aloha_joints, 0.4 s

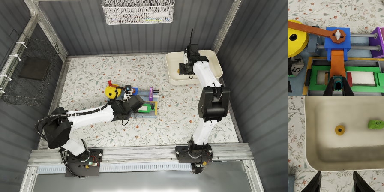R joints 1 104 89 -45 0 0, 457 -296 154, 49 1 -87, 1 -100 -1, 52. L joints -60 90 58 -28 -36 -46, 269 40 118, 70 -6 -71, -7 -100 1, 11. Camera -182 -48 959, 50 1 -86, -3 -100 -3
[-1.039, 1.564, 1.008, -0.489, -0.621, -0.803, 0.12, 0.014, 1.820, 1.551, -0.784, 0.002, 0.005, 0.56]

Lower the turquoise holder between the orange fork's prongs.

[-1.045, 1.585, 0.985, -0.458, -0.637, -0.819, 0.00, 0.014, 1.820, 1.551, -0.784, 0.002, 0.005, 0.57]
